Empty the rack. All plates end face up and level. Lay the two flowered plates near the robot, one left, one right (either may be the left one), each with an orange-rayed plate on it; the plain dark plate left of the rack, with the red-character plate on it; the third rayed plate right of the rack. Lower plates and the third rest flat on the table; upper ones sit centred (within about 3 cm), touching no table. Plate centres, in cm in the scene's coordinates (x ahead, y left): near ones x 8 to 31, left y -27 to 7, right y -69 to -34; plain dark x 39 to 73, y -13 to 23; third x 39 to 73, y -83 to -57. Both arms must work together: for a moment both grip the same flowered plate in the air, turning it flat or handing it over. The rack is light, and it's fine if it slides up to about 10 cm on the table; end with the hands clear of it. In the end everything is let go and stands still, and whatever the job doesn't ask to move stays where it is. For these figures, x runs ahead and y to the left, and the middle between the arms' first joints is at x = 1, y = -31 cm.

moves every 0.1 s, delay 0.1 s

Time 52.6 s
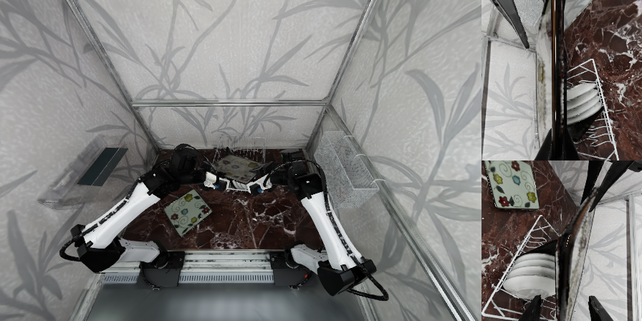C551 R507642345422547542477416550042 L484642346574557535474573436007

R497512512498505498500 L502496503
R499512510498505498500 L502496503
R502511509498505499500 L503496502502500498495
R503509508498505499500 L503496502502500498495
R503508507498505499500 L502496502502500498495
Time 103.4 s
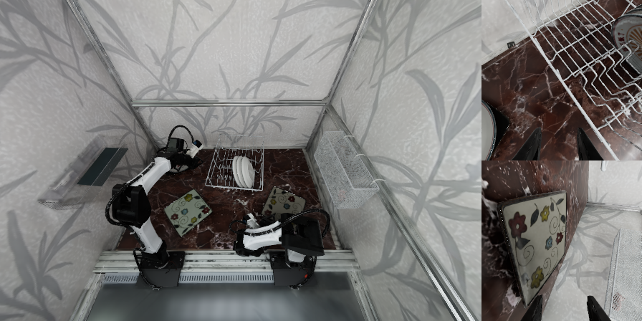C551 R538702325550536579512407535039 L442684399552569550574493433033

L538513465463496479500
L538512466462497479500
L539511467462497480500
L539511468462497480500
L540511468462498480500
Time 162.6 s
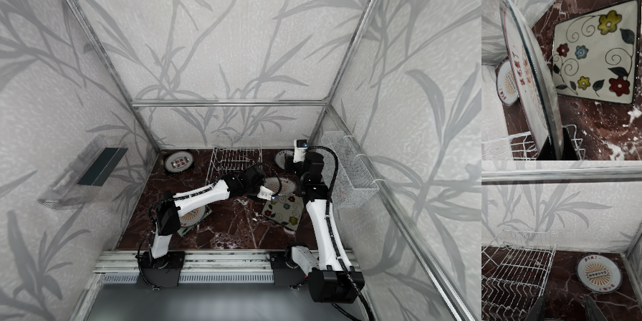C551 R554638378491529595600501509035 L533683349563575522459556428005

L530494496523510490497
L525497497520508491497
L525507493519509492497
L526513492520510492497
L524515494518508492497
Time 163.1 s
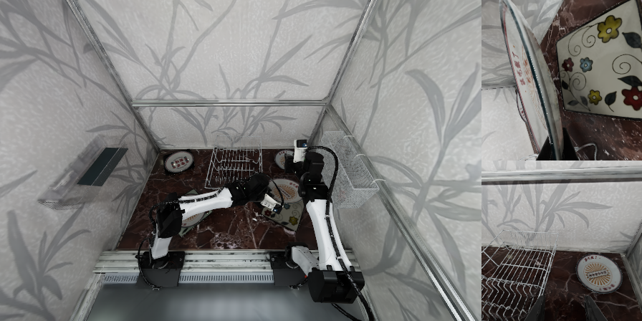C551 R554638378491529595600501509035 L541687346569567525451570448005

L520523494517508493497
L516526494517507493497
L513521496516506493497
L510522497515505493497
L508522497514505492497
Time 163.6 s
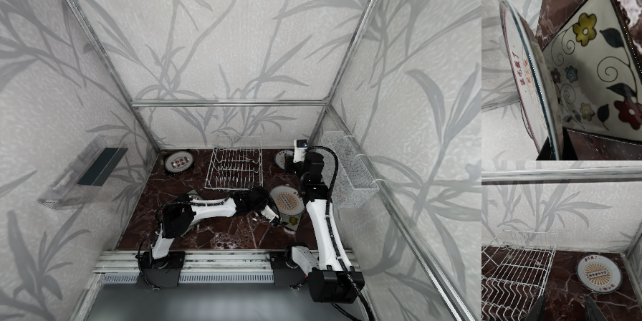C551 R554638378491529595600501509035 L544702342572565525444575466005

L507515499512503491497
L506515500510502492497
L507514500508501492497
L507506500507500491497
L507506500505499492497
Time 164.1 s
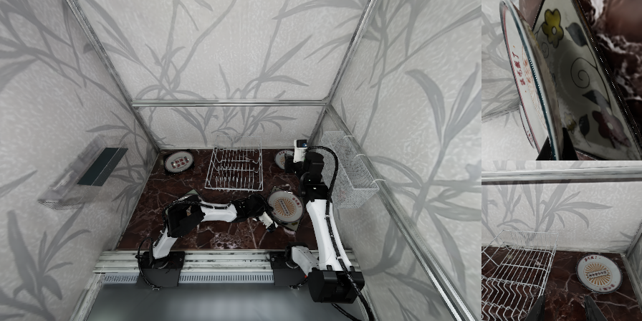C551 R554638378491529595600501509035 L543714341573563526441578477005

L507506500504498492497
L507506500503498493497
L505503499503497493497
L504503499502497494497
L504501499502497494497
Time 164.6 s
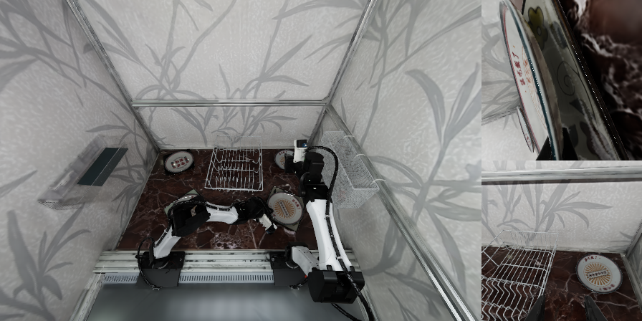C551 R554638378491529595600501509035 L544720341574562527442579479005

L504501499502497494497
L504502499502497494497
L504503499502497494497
L503505499501498494497
L502504499501498495497
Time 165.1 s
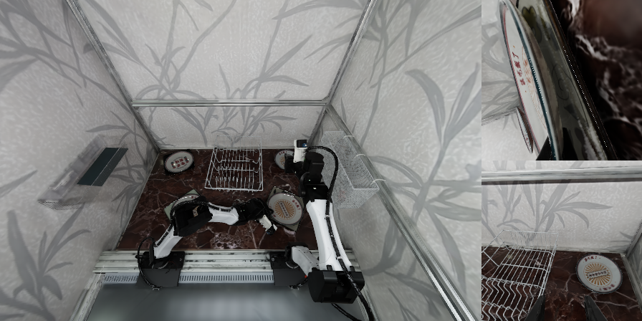C551 R554638378491529595600501509035 L545722341575561528443579480005

L501503498501498496497
L500502498500497496497
L499502497500497497497
L499502498500497497497
L499502498500497497497
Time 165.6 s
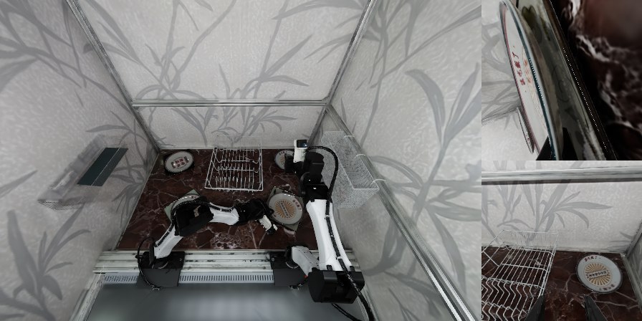C551 R554638378491529595600501509035 L545722341575560528444580481005

L500502498500498497497
L500501499499498497497
hold
hold
hold
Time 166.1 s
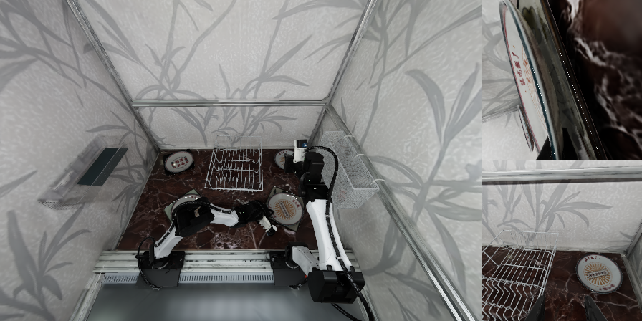C551 R554638378491529595600501509035 L545723341576558529446582480005

hold
hold
L500499500501500500514
L501499500501500501507
L501499501500500501510
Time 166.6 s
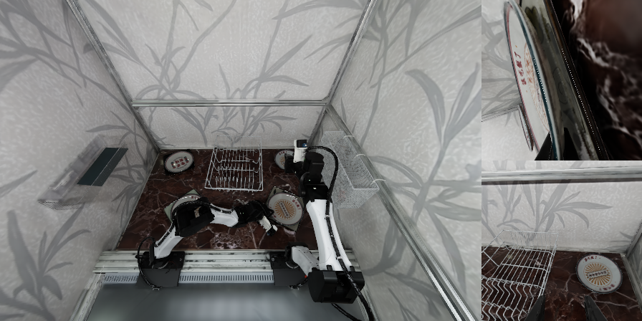C551 R554638378491529595600501509035 L545722341577556530448583479010

L499503500499500503500
L499503499499500504511
L500502499499501504509
L494498497499501504505
L488494494499501504500
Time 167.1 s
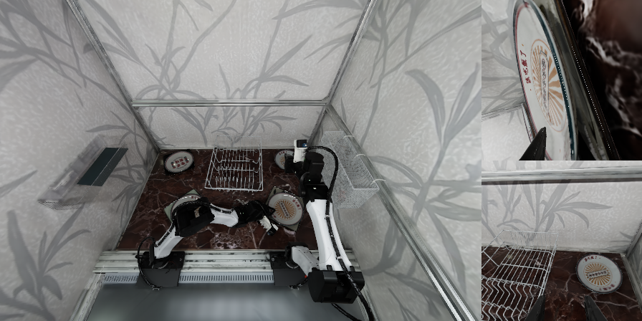C551 R554638378491529595600501509035 L546721341578555531449584480024

L482491491499501504500
L477488489499501504500
L477482489499501504500
L477480489499501504500
L480471487499501504524
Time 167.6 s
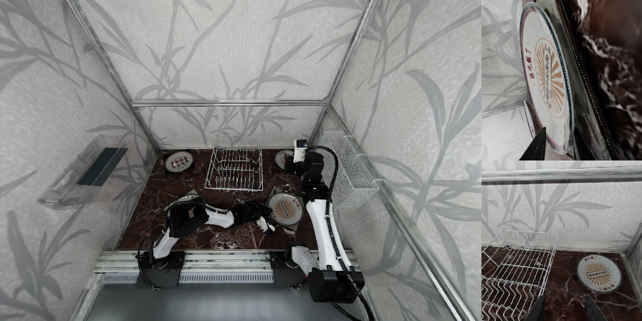C551 R554638378491529595600501509035 L541717339578554531449584480024

L482464484498501505524
L485463479498501506535
L485471474496500509523
L485485475495500512512
L484493479495499513500
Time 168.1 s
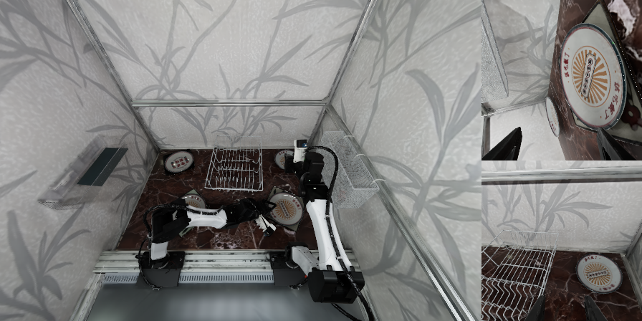C551 R554638378491529595600501509035 L540697333582547531456588483070

L485502488496499513500
L487505495497499511500
L489506498497499510500
L490506498498500509500
L490504498498500508500
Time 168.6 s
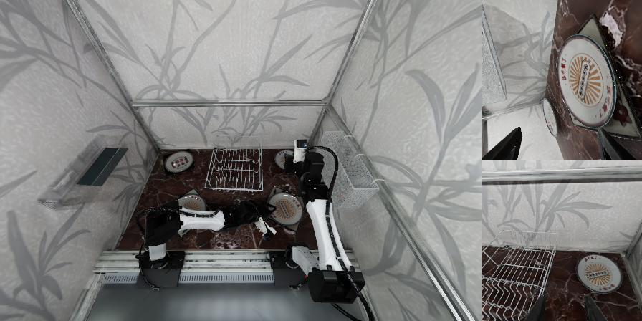C551 R554638378491529595600501509035 L539695330580552530452586481070

L491504498498500508500
L491504498498500507500
L492505499498500506500
L492509498498500506500
L494512499499500506500
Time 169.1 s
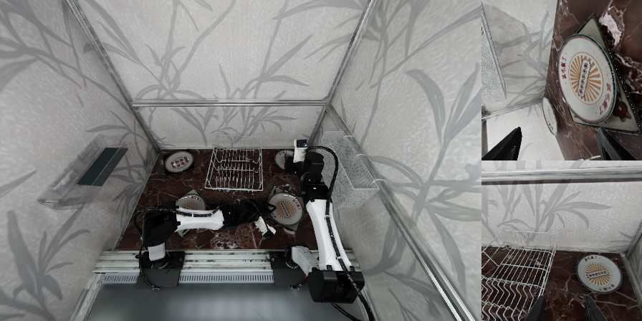C551 R554638378491529595600501509035 L537694329579554530450584480070

L496510499499500505500
L498506500
L500503501
hold
hold
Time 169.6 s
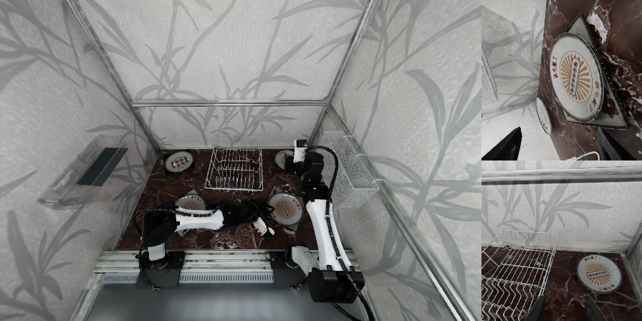C551 R554638378491529595600501509035 L536696329576558529446581479070

hold
hold
hold
hold
hold
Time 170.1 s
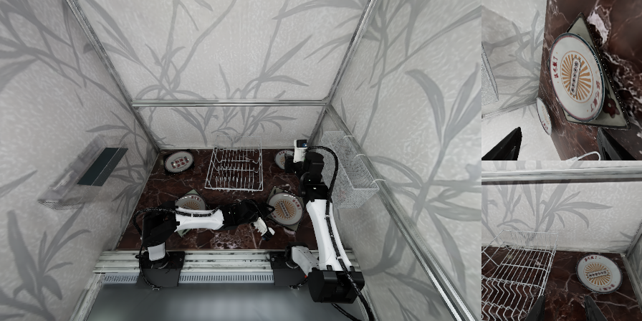C551 R554638378491529595600501509035 L536696329576558529446581479070

hold
hold
hold
hold
hold
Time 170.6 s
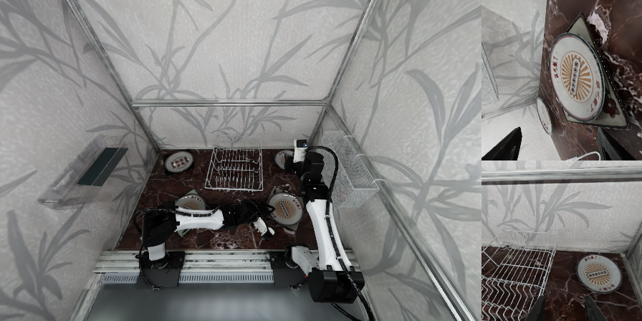C551 R554638378491529595600501509035 L536696329576558529446581479070

hold
hold
hold
hold
hold
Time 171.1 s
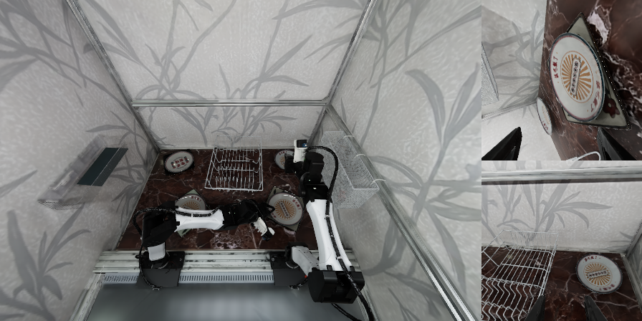C551 R554638378491529595600501509035 L536696329576558529446581479070

done
